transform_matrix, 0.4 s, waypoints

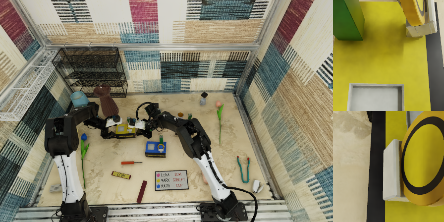R 405 103 28, -3 74 -67, 100 3 -1, 0. L 428 222 31, 4 -67 -74, -100 -6 0, 77. Camera -116 -60 887, 62 -1 -78, -3 -100 -1
right matrix: -0.009 1.000 -0.028 0.405 0.674 0.026 0.738 0.103 0.738 -0.012 -0.674 0.028; gripper: 0.000
left matrix: 0.040 -0.998 0.040 0.428 -0.738 -0.056 -0.672 0.222 0.674 -0.003 -0.739 0.031; gripper: 0.077

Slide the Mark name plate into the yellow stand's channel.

right matrix: -0.027 0.999 -0.036 0.403 0.664 0.044 0.746 0.096 0.747 -0.004 -0.665 0.028
left matrix: 0.035 -0.999 0.039 0.427 -0.738 -0.052 -0.673 0.225 0.674 -0.005 -0.739 0.031; gripper: 0.066
